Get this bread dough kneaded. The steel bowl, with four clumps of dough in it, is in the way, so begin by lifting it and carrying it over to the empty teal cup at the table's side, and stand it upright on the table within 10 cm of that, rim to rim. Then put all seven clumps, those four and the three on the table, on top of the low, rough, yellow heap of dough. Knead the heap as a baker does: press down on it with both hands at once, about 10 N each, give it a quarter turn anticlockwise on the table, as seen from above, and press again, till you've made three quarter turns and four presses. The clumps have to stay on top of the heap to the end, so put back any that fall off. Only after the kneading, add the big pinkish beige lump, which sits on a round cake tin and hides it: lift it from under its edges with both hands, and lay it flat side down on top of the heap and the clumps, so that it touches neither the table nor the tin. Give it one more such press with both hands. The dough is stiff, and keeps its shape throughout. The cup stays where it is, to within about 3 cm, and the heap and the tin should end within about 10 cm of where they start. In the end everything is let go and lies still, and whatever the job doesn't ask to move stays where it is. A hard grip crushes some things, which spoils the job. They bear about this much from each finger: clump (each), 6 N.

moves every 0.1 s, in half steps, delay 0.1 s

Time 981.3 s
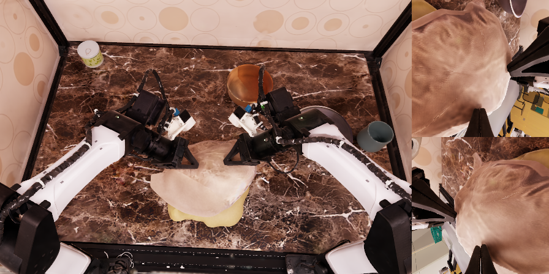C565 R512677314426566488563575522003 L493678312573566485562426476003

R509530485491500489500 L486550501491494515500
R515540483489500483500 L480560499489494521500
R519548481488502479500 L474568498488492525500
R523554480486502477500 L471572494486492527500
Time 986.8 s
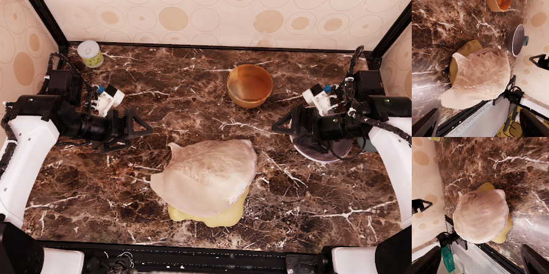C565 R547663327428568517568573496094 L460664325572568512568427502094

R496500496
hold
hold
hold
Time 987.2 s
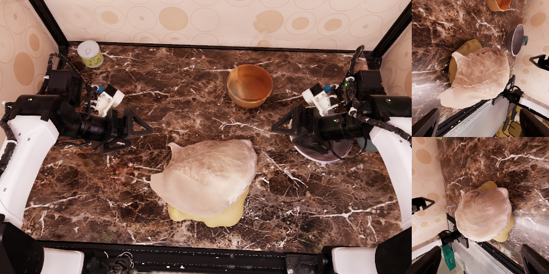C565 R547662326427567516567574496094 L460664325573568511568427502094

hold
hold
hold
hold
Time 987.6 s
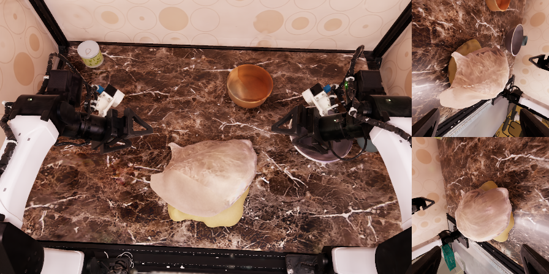C565 R546662326427567516567574496094 L460663325573567511568426502094

hold
hold
hold
hold
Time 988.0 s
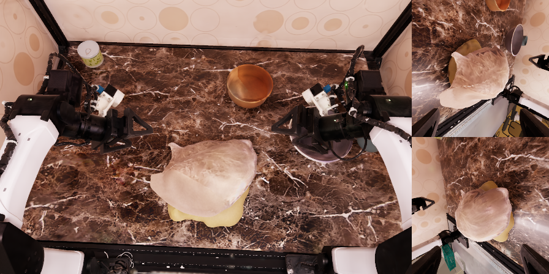C565 R546662326427567516567574496094 L460663325573567511568426502094

hold
hold
hold
hold
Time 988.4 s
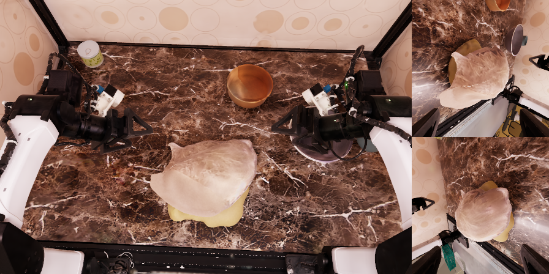C565 R546662326427567516567574496094 L460663325573567511568426502094

done
